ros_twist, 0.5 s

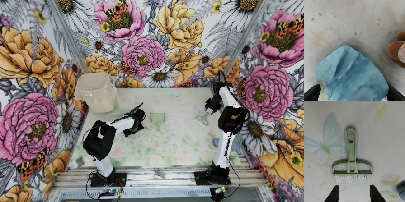R 423 -385 90, -7 7 -100, -71 -70 0, 41. L 308 190 17, 24 17 -96, 50 -87 -3, 93. Camera -125 56 884, 64 -1 -77, -1 -100 0

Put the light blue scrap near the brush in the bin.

right_twist: {linear: {x: 0.000, y: 0.000, z: 0.000}, angular: {x: 0.00, y: 0.00, z: 0.00}}
right_gripper: {position: 0.042}
left_twist: {linear: {x: 0.000, y: 0.000, z: 0.001}, angular: {x: 0.00, y: 0.00, z: 0.00}}
left_gripper: {position: 0.089}
